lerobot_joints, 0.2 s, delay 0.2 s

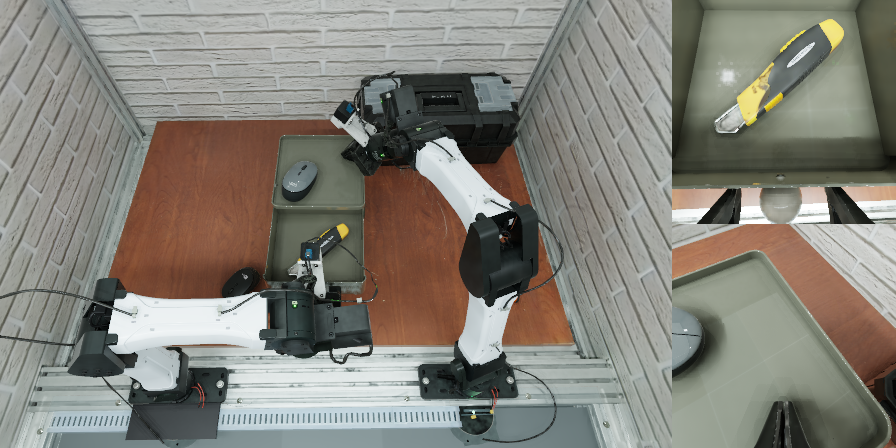R joints 20 108 98 -38 -28 -29, 449 -63 222, 40 65 -65, 85 -52 1, 0. L joints -85 92 80 -71 -41 -81, 133 9 192, 66 -4 -75, -4 -100 2, 57. Camera -141 -39 908, 51 1 -86, -1 -100 -2
{"right_j1.pos": 20.3, "right_j2.pos": 107.8, "right_j3.pos": 98.4, "right_j4.pos": -37.9, "right_j5.pos": -27.9, "right_j6.pos": -28.5, "right_grip.pos": 0, "left_j1.pos": -85.4, "left_j2.pos": 92.2, "left_j3.pos": 80.0, "left_j4.pos": -71.1, "left_j5.pos": -41.2, "left_j6.pos": -81.3, "left_grip.pos": 63}

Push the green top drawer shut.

{"right_j1.pos": 20.3, "right_j2.pos": 108.7, "right_j3.pos": 98.4, "right_j4.pos": -39.2, "right_j5.pos": -27.5, "right_j6.pos": -28.6, "right_grip.pos": 0, "left_j1.pos": -75.1, "left_j2.pos": 90.6, "left_j3.pos": 62.6, "left_j4.pos": -32.0, "left_j5.pos": -60.2, "left_j6.pos": -55.8, "left_grip.pos": 63}
